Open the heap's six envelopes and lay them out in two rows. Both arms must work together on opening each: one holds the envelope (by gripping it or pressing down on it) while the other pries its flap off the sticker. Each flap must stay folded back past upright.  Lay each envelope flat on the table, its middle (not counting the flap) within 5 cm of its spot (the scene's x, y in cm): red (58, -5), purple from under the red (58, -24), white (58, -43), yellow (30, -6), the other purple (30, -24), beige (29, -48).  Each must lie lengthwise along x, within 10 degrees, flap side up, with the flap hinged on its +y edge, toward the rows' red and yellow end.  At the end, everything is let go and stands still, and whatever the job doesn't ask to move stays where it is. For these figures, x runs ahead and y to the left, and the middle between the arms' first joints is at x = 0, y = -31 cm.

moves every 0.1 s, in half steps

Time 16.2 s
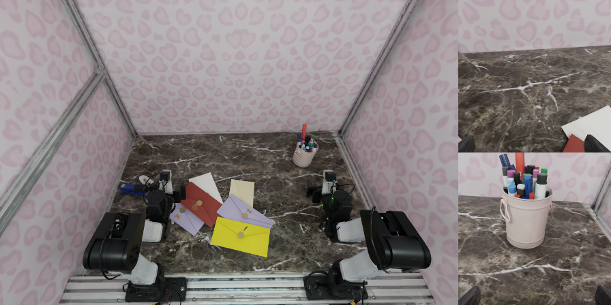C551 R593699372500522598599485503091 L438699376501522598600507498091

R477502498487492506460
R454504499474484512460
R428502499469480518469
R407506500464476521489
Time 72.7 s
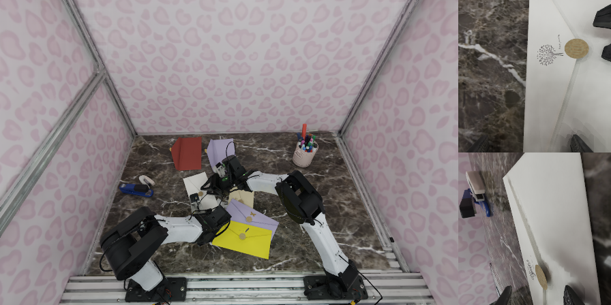C551 R471718374413549502549587507040 L462723346467567566592510537069

R505512497 L489510486490502506500
R504512495 L489510486490502506500
R504512495 L489510486490502506500
R505512497 L489510486490502506500
R503510498 L489510486490502506500
R503510498 L489510486490502506500
R503510498 L489510486490502506500
R503510498 L489510486490502506500
R503510498 L489510486490502506500
R503510498 L489510486490502506500
R503510498 L489510486490502506500
R503510498 L489510486490502506500
R503508498 L489510486490502506500
R503510498 L489510486490502506500
R498500497 L489510486490502506500
R492490495498498497500 L489508486490502506500
R481492496 L489508486490502506500
R469494496 L489508486490502506500
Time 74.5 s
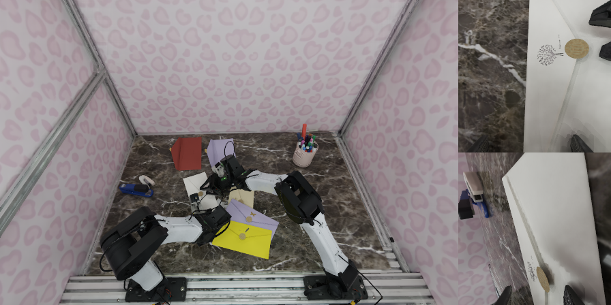C551 R470718374414551502551586506040 L462723346467567566592510537069

R463496495 L490508488490502506500
R465494497 L490508488492502505500
R470492498 L490508488492502505500
R474488500 L490508488492502505500
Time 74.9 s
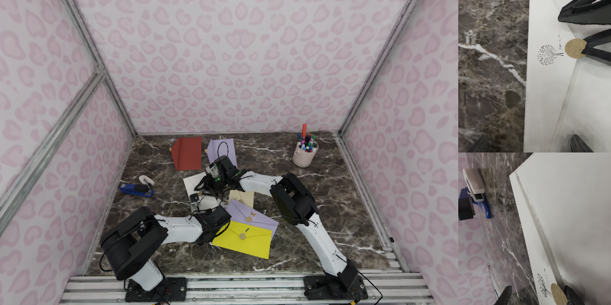C551 R464719373414551501551586508040 L462723346467567566592510537069

R474484500 L490508488492502505500
R472482501 L490508488492502505500
R470476498 L490508488492502505500
R470472498 L490508488492502505500
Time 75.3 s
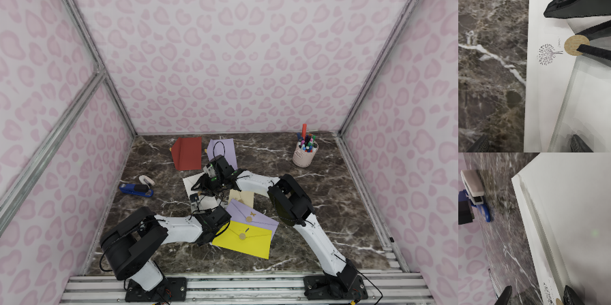C551 R461719373415553501553585506040 L462723346466567566592511537069

R469466496 L490510488491502504500
R469460496500498507500 L492510488491502504500
R471456495501498509500 L495510489492502503500
R475452495501496509500 L495508489492502503500
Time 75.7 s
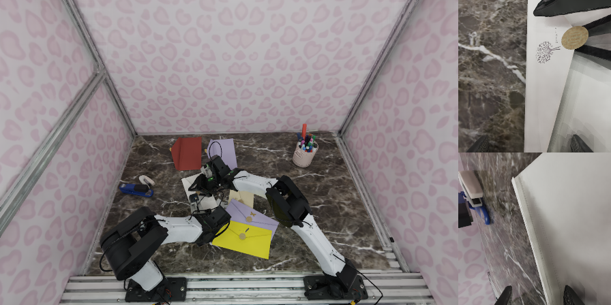C551 R458719373417555502555583505040 L461723346465567566592511537069

R476448496502496511500 L495510489492502503500
R476444496502496511500 L495510489491502501500
R476440496503496512500 L495510489491502501500
R477438498501496513500 L495510489491502501500
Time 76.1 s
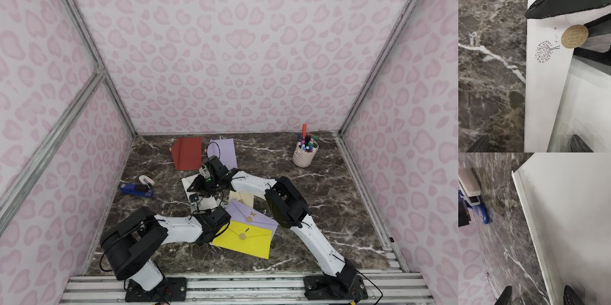C551 R457719372418557502557582504040 L461723346465567566592511537069

R481438503503496515500 L495510489491502501500
R483438506505496516500 L495510489491502501500
R485438510505496516500 L495510489492502503500
R485438510505496516500 L495510489492502503500
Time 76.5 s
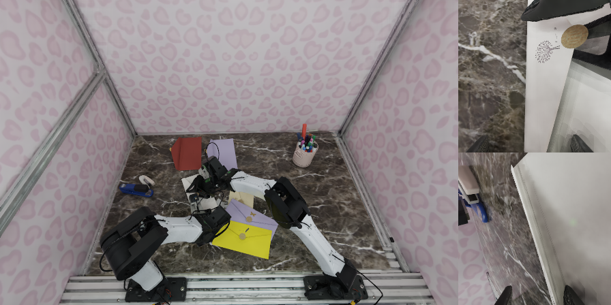C551 R456719371418557501557582503040 L461723346465567566592511537069

R485438510505496516500 L495510489492502503500
R485440510506496517500 L495510489491502501500
R485442510506496517500 L495510489491502501500
R488448510507498515500 L495510489491502501500
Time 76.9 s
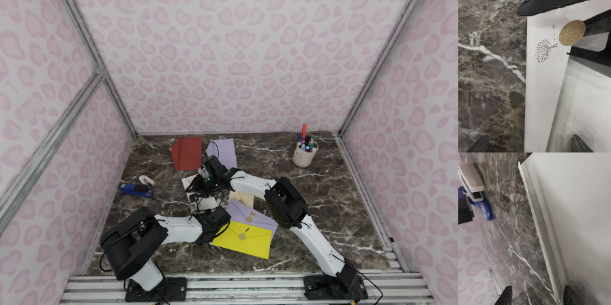C551 R455717370417556499555583503040 L461723346465567566592511537069

R490452511508498512500 L495510489491502501500
R493458512506500510500 L495510489491502501500
R497464509507500507500 L495510489491502501500
R501472509505502504500 L495510489492502503500
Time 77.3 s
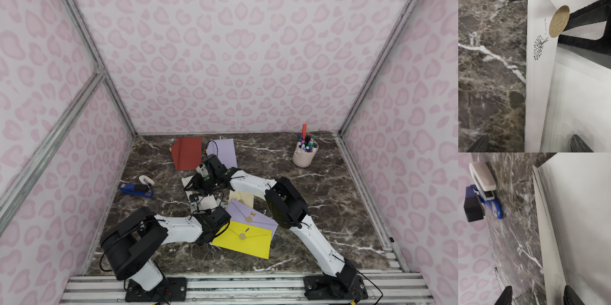C551 R454715371415552499552585505040 L461723346465567566592511537069

R502476506 L495510489492502503500
R500480504 L495510489492502503500
R501492502 L495510489491502501500
R503502501 L495510489491502501500
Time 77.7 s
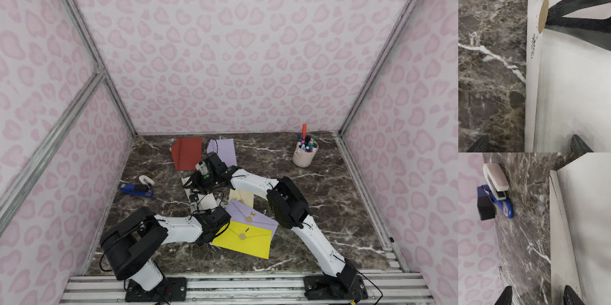C551 R453711371414551500551586507040 L461723346465567566592512537069

R503510501 L495510489491502501500
R503510501 L495510489491502501500
R503510501 L495510489491502501500
R503510501 L495510489492502503500
R503510501 L495510489492502503500
R503510501 L495510489492502503500
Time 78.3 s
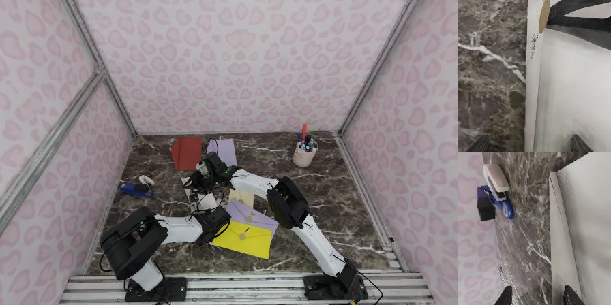C551 R453711371414551501551586507040 L461723346465567566592512537069

R503508501 L495510489491502501500
R502508499 L495510489491502501500
R502508499 L495510489491502501500
R502508499 L495510489491502501500
R525494503 L495492489491502501500
R550482508 L495474489492502503500
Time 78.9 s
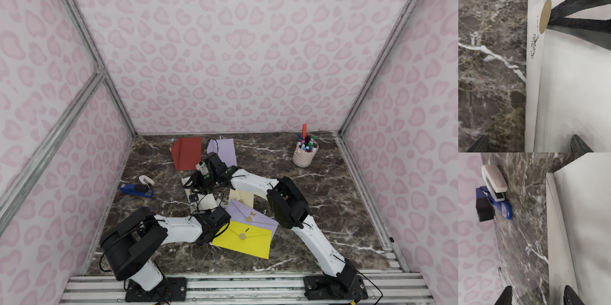C551 R455712371415552501552585505040 L461723345464567565592513537069

R563480509511490491500 L488472508492502503493
R564472514526482485500 L492474531496502498493
R555472508536472479500 L496480557502502492478
R550482496540468474500 L503484572507504488482
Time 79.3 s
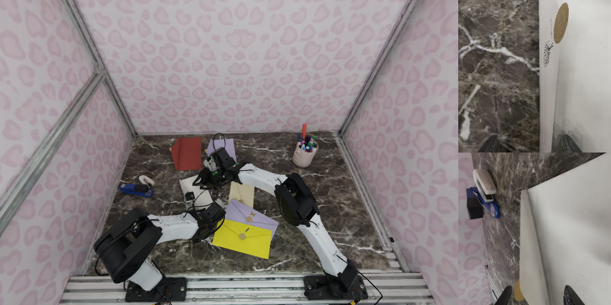C551 R465710374419559502558580515041 L454722346460570559591522536050

R552486495543466470500 L518482565512504482460
R554486496544466469500 L529480553516502478460
R556480498546466468500 L535478544519502478469
R558476501549468469500 L536474541520500480491
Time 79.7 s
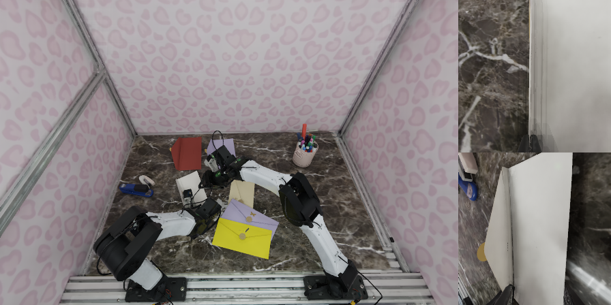C551 R470710373428569501565567535041 L452724348460572557591523535002

R559474503549468469500 L539474542522500479500
R560478502546468468500 L537474543522500479500
R564490497545468466500 L539472542522500479500
R566502496543468463500 L538474540522500479498
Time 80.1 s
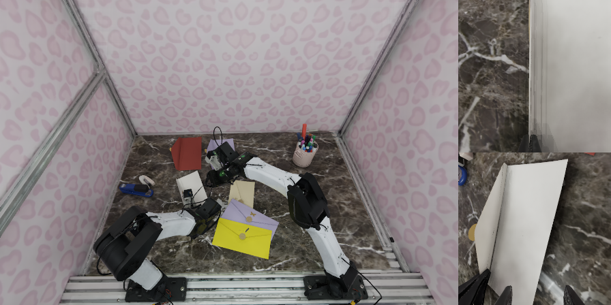C551 R479705373438578510566545560041 L453724348460572557591522535002

R567504493542468461500 L541464526520500480498
R562498496543468463500 L544456512519498481498
R562492496541470464500 L535454503517498486498
R560488497542470466500 L528456499515498490498
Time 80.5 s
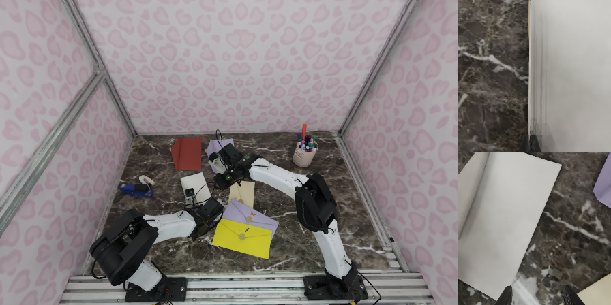C551 R488704372450585518563521575041 L457721348466572560593515535002

R557486496544468465500 L514458500519496481498
R553486494544468465500 L507454503523494466499
R544484495542468468500 L511432510526494459499
R537484498538470471500 L519416514525496458499
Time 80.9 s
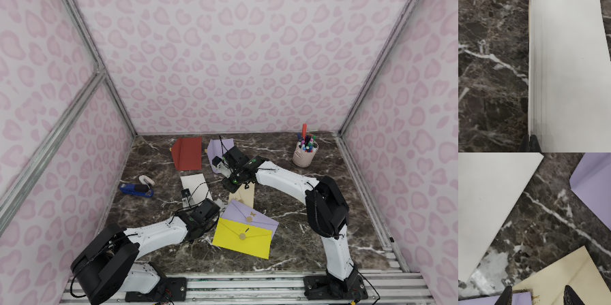C551 R497702371461588528553497585041 L459715346476572565594499535002

R529486500534474476500 L523414521524496463499
R529484500534476476500 L531414523518496469499
R529484498534476476500 L542408528517496475499
R524484497531478478500 L543414530515494479499
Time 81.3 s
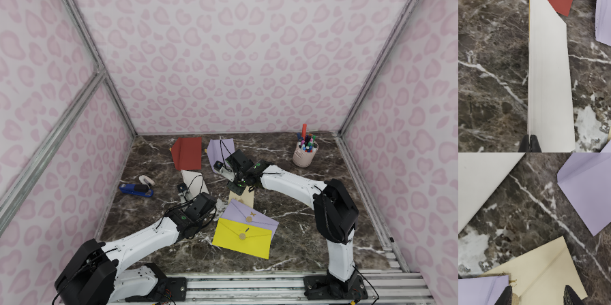C551 R502701370467587536544480588041 L462705348486571569592484535002

R523480499531478478500 L543418527512494485499
R522480500529478479500 L540430522509496492499
R521482499528480480500 L539438520507496496499
R513484499522482483500 L528450518506496498499
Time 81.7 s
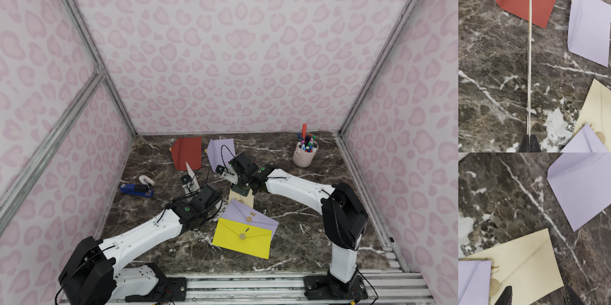C551 R507698370473585545532464587041 L469695352490571570591478535002

R509486499519484485500 L515454512507496500499
R507486500517486486500 L505454508509494499499
R508490497516488487500 L504452509509494499499
R507490496514488489500 L505452511511496498499
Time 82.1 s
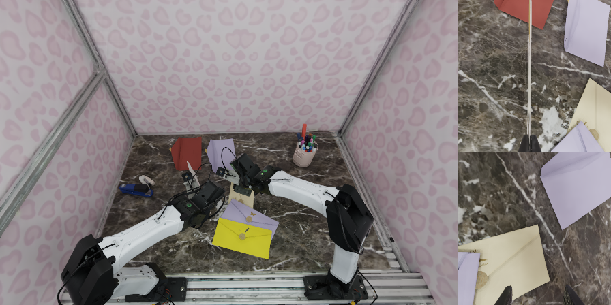C551 R509697370475583550525456586041 L470692352489572569591479536002

R504490495513490491500 L503452512512496500499
R504490495512490492500 L502454511512496500499
R504490495512490492500 L503452512512496500499
R502492496512490492500 L505452511512496497499
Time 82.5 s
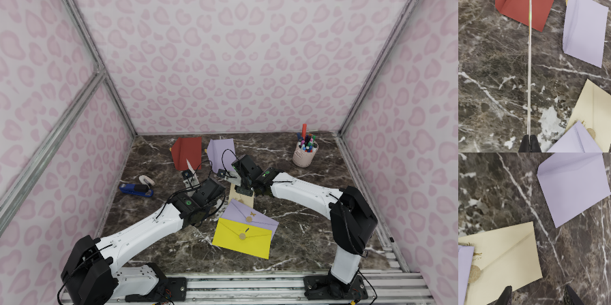C551 R510695370476581553521451585041 L470689352489572568591480536002

R500494496508492495500 L505458511512496497499
R497496495507494496500 L505464511512496497499
R495498496505496497500 L505468511512496497499
R494500494 L506466513514496496499
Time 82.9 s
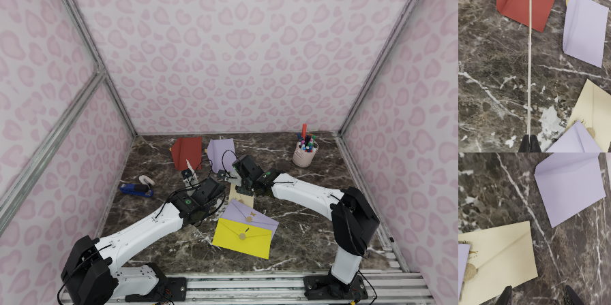C551 R511695370476580555519449584041 L470688351488572568591481537002

R496500493 L506466513514496496499
R497500495 L506466513514496496499
L504470514514496496499
L500476512511496498499
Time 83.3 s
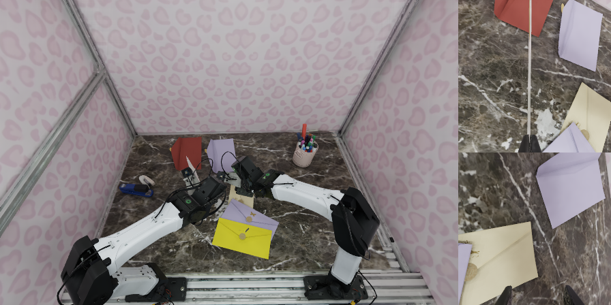C551 R510695370476580555517447583041 L471686352488571570591479536002

L500484507509498499499
L500488504
L501494502
hold
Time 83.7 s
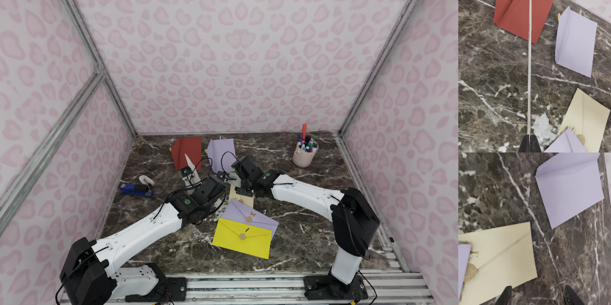C551 R510695370476580556517447583041 L471684353488568573590477537002

hold
L500504500
L500504500
L500504500
L499504498
L499504498
L499504498
L499504498
R526498493 L499504498
R552494485 L499504498
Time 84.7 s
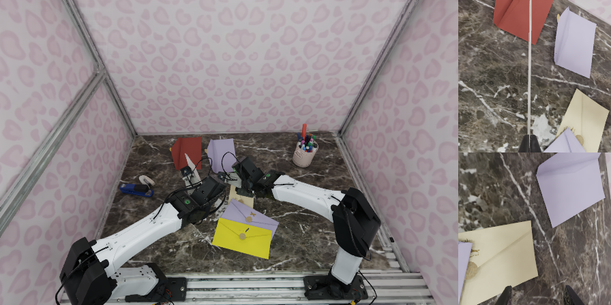C551 R512695368477580555516447583041 L471684353488567573590476537002

R575484480 L514506510498504497499
R583472485 L528506522498508494499
R582470487 L542506532499512491499
R556484490 L537504528500510493499
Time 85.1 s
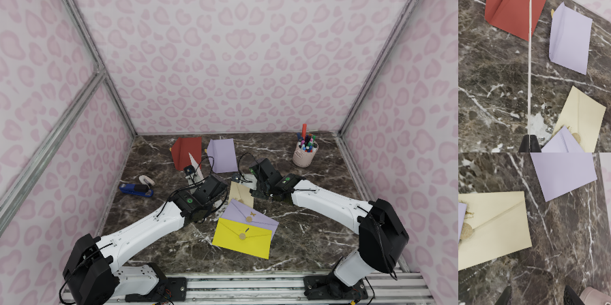C551 R524691365478579557518446582041 L473685355491568573591476534002

R553488487496496500500 L550498541502512489499
R560492483493496500500 L562494553502512489499
R579490475492496498500 L578494566503514486499
R561490480493498500500 L561496551502512489499
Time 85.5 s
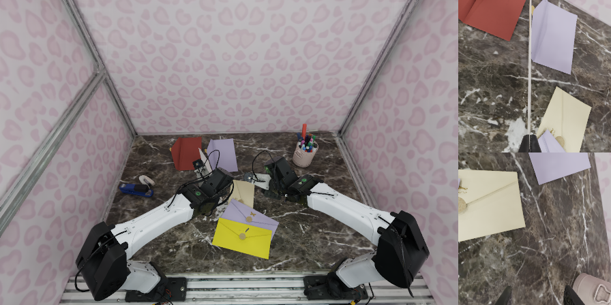C551 R535686363477578558519445581041 L482686362498568573592473528001

R556488480493496500500 L561496551502512489499
R560492478492494498500 L563496554501512487499
R577494472492496498500 L577496567503514486499
R559496477492496498500 L559498550502510489499
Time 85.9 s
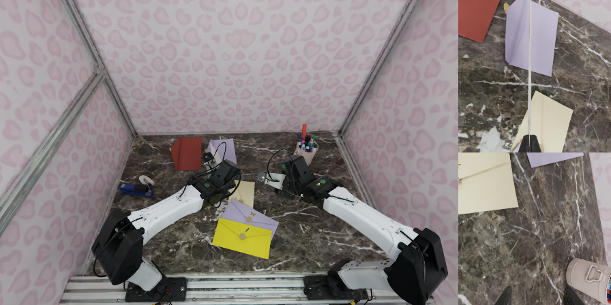C551 R546682360477578559519444581041 L491686369504568573592469523001

R555494474493494500500 L559500550502512489499
R559498474490494499500 L563498554501512487499
R577498472490496499500 L577498567503514486499
R555498474490494499500 L560500552502512489499
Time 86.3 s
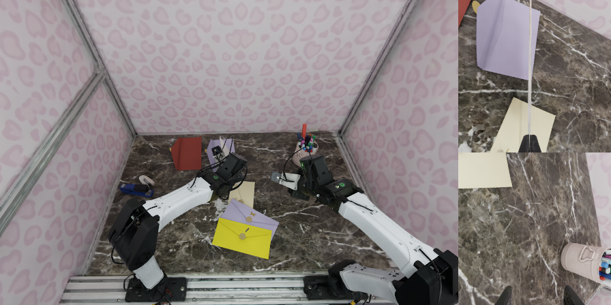C551 R557678358478577560520444580041 L500686377511567573592465518001

R551502472491492501500 L560504549502512489499
R555508471488490500500 L564502552502514489499
R575506468488492500500 L577502567503514486499
R552506474491492501500 L560504552502512489499
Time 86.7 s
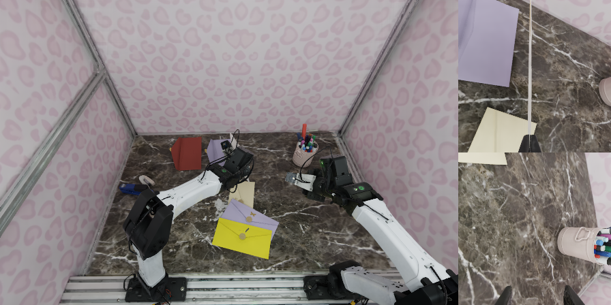C551 R567677355479578559520444580041 L509687383517566573591461514001

R545514471491490504500 L559508550502512489499
R549526469491488504500 L562508553502514489499
R569530467489490505500 L575508566501514487499
R545522474491490504500 L557508551501512490499
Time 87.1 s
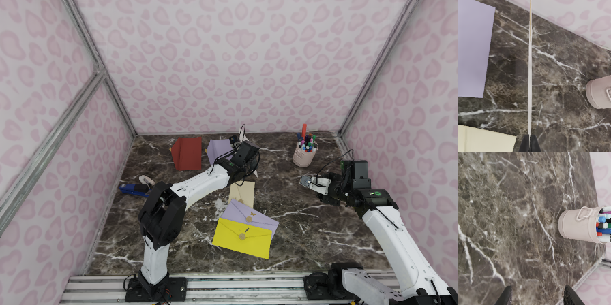C551 R579678352481578559521445581041 L518688391523564573590458508001

R508514483493486504500 L556512550501512490499
R482512488494486506500 L559514550500514488499
R485512491493490507500 L574516564501516487499
R487510491493492507500 L555520548501512490499
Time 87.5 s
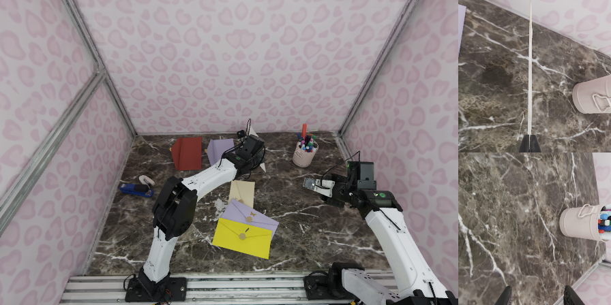C551 R582678350479579558518445582041 L528689399531562572588453503001

R488510493493494507500 L555526545499512491499
R492508495494496506500 L559526548501514490499
R496506498495498503500 L572524563501516487499
R497506499 L551528546499512491499
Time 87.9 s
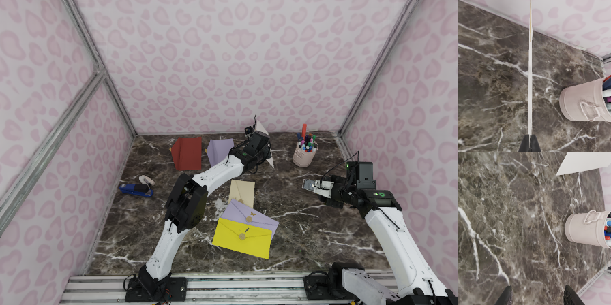C551 R580679349475580555517448583041 L537691407538559571586449497001

L516556525497508492499
L485578507495506492499
R501496502 L475586506496504491499
R501496502 L466574510500504486499
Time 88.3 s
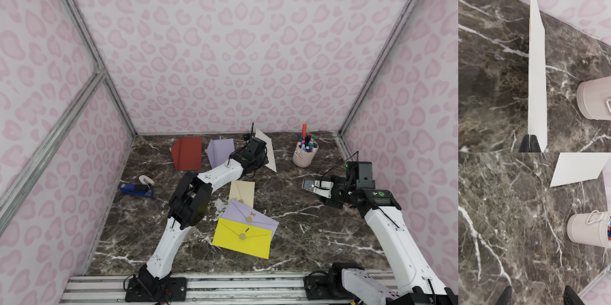C551 R580680349475580554517448584041 L535706407539563567586449499001

R501496502 L468546516506504477499
R501496502 L478520517509504477499
R502496503 L485514517510504475499
R502496503 L493512519513504472499
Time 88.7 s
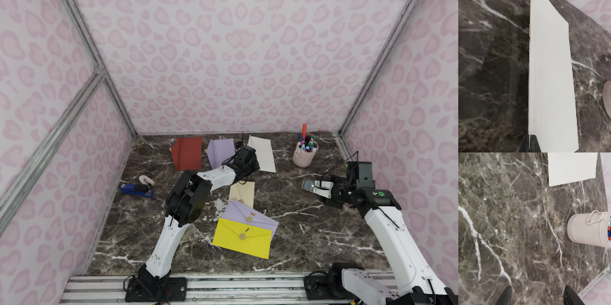C551 R580680349475580554517448584041 L528716408540563566584446500001

R501496502 L497510514510504475499
R501496502 L499522510508502476499
R501496502 L503530512507502474499
R501496502 L505530508503502479499
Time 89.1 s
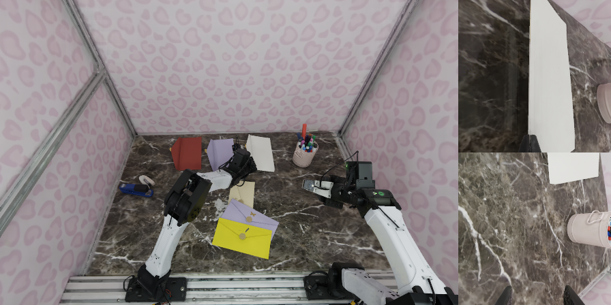C551 R580680349475580554517448584041 L527719409547555569578438497001

R501496502 L503532505500502486499
L502526503499502491517
L501520502498502494517
L500522500497502495512
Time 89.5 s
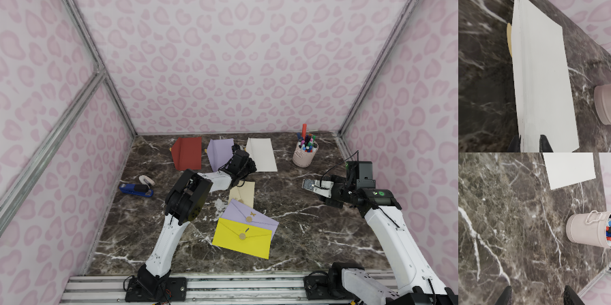C551 R580679350475580555517448584041 L528719410549553570576435496017

L499526498497502495500
L498524497
L498522497
L484496489
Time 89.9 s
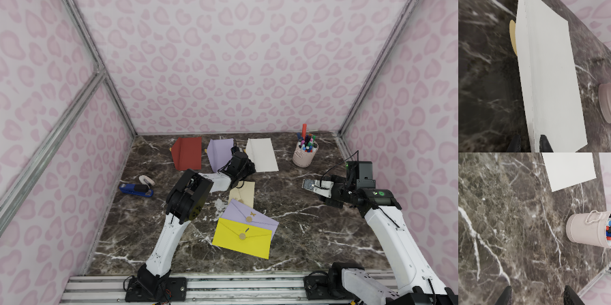C551 R580679350475580555517448584041 L527723409550553568575434496017

L474470486
L466454484
L470454486
L481442493
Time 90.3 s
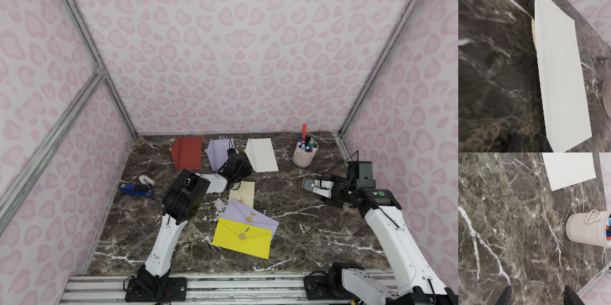C551 R580679350476580555517448584041 L523723407550554568575434498017

L493434497
L496428498
L497428499
L496430500
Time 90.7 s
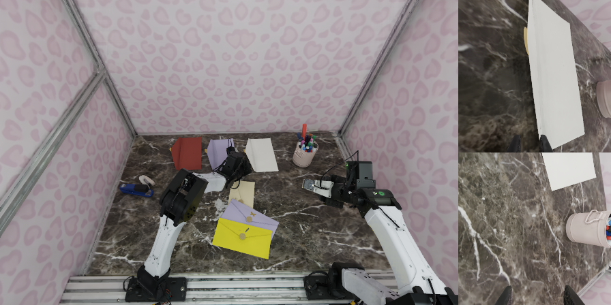C551 R580679350476580555517448584041 L522720407550554568575433498017

L496436500
L494436502
L495434503
L497436502
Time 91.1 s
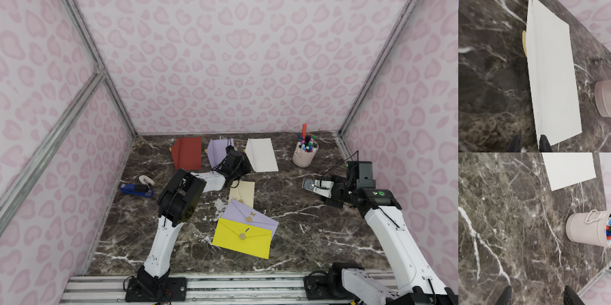C551 R580679350476580555517448584041 L521718406550555567575434499017

L499438503507500500500
L500440504507500500500
L502444503507500500500
L502442503509502499500
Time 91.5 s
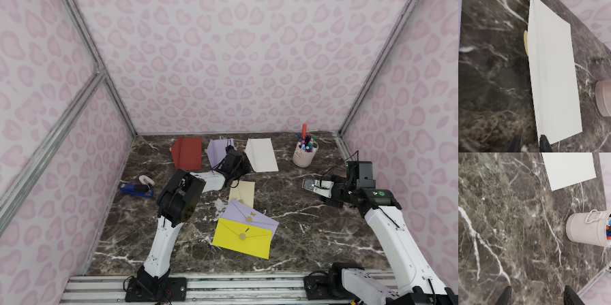C551 R580679350476580555517448584041 L521718406549556567575434499017

L502440506509500499500
L504444507509502499500
L503460505506500498500
L503484505
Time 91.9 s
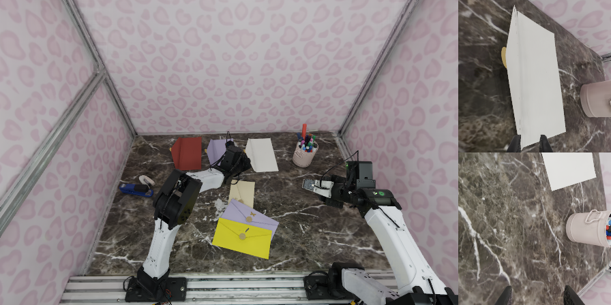C551 R580679350476580555517448584041 L521710407551552568574433496017

hold
L502508499
L502506499
L503506501
